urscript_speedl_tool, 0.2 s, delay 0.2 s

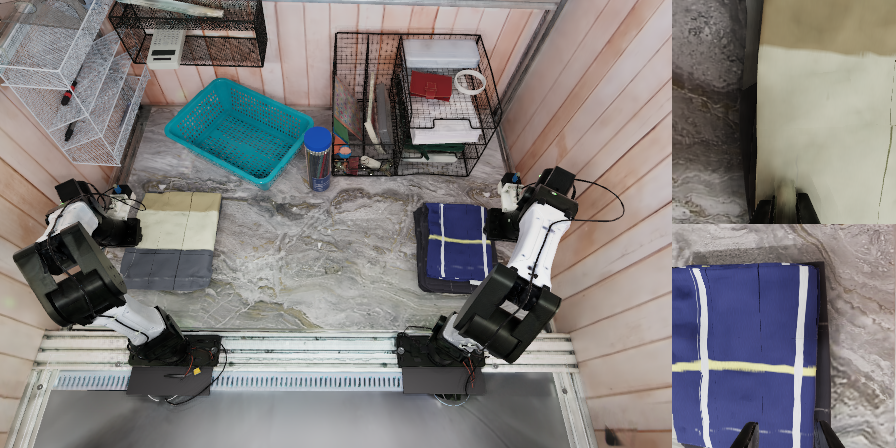R 384 812 419, -3 94 33, 100 6 -7, 32. L -491 906 438, 6 95 30, 100 -6 1, 9. Camera 950, 2 88 47, 100 -2 0

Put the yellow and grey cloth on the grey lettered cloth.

speedl(in_tool([-0.005, -0.110, -0.021, 0.39, 0.42, -0.32]), a=5) # right
rq_move(160) # right
speedl(in_tool([0.024, 0.005, -0.066, 0.03, 0.03, 0.04]), a=5) # left
rq_move(160) # left
